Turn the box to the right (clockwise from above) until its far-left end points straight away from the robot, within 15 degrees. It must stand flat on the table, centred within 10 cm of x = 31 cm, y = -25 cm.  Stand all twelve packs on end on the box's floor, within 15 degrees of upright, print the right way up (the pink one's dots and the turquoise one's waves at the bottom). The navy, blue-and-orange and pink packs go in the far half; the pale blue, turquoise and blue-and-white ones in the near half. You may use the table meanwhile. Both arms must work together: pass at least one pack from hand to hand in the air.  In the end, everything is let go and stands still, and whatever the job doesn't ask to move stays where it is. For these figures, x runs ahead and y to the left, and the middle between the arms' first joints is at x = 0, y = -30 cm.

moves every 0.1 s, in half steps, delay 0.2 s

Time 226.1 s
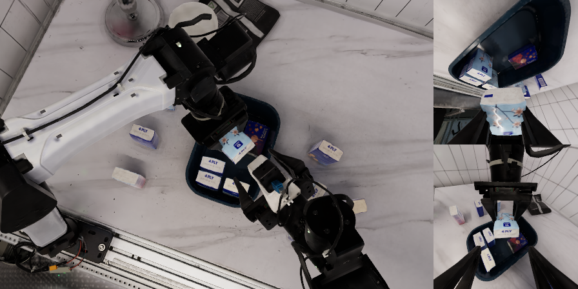C577 R520642274448545572578489562074 L511652287535589472578490562043

L499504499
L499504499499500501504
L499504499
L499504499499500501490
hold
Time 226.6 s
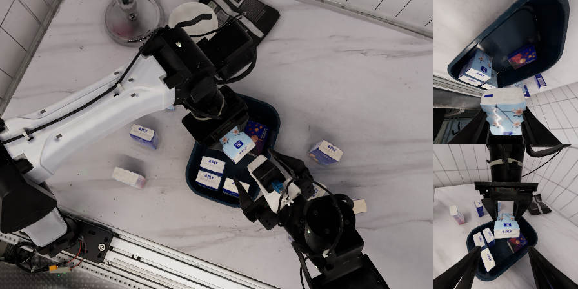C577 R520642274448545572578489562074 L511652287535589472578489562043

L499504499499500501504
hold
L500504500499500501490
hold
L499504499499500501504
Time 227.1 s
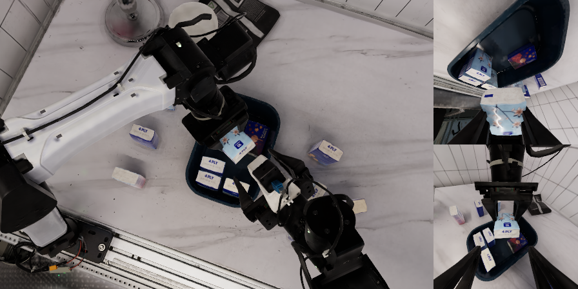C577 R520642274448545572578489562074 L511652287535589472578489562042

hold
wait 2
R497504511500496500500
R495508524500494500500
R490510534500492503500
R487502539504492504500
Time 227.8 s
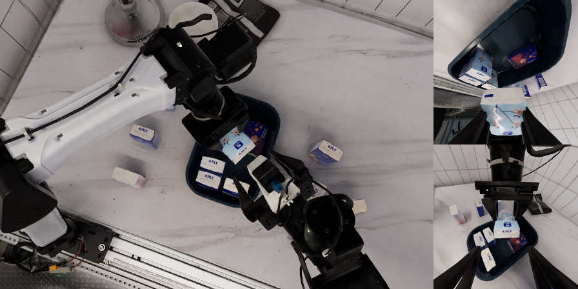C577 R520644274447547571577490564074 L511652287535589471578490562042

R480488540510494505500
R473484539511496503500
R474486537511496503500
R476486536510498505500
R480486529510500505500
